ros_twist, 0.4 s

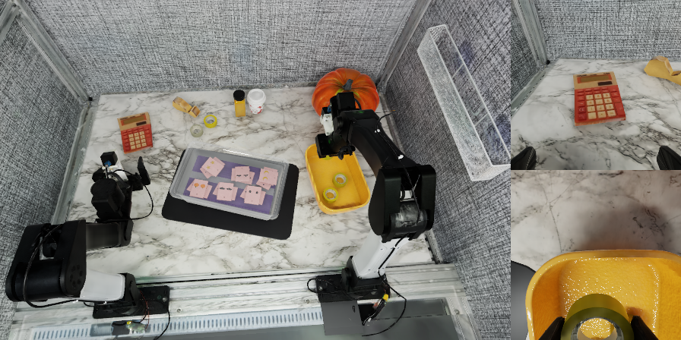R 393 -286 99, 28 3 -96, 10 -100 -1, 48. L 377 337 118, 97 13 -21, 13 -99 -4, 93. Camera -87 -25 889, 47 -3 -88, -6 -100 0

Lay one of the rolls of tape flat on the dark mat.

right_twist: {linear: {x: 0.085, y: 0.084, z: 0.016}, angular: {x: 0.01, y: -0.03, z: -0.06}}
right_gripper: {position: 0.041}
left_twist: {linear: {x: 0.000, y: 0.000, z: 0.000}, angular: {x: 0.00, y: 0.00, z: 0.00}}
left_gripper: {position: 0.093}
